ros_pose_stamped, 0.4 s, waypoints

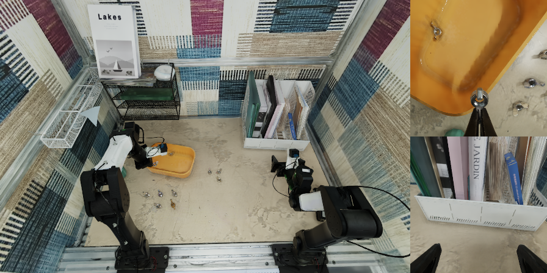R 377 -316 110, 97 -2 -22, -1 -100 3, 89. L 360 308 109, 11 -20 -97, -94 -33 -4, 5. Camera -106 52 891, 62 0 -78, -2 -100 -1
right_pose: {position: {x: 0.3769, y: -0.3160, z: 0.1102}, orientation: {x: 0.782, y: 0.007, z: 0.623, w: 0.016}}
right_gripper: {position: 0.0892}
left_pose: {position: {x: 0.3601, y: 0.3083, z: 0.1087}, orientation: {x: 0.808, y: -0.577, z: 0.104, w: 0.051}}
left_gripper: {position: 0.0047}

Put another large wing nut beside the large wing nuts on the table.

right_pose: {position: {x: 0.3769, y: -0.3161, z: 0.1103}, orientation: {x: 0.782, y: 0.007, z: 0.623, w: 0.016}}
left_pose: {position: {x: 0.2239, y: 0.3422, z: 0.1087}, orientation: {x: 0.753, y: -0.646, z: 0.095, w: 0.085}}
left_gripper: {position: 0.0000}
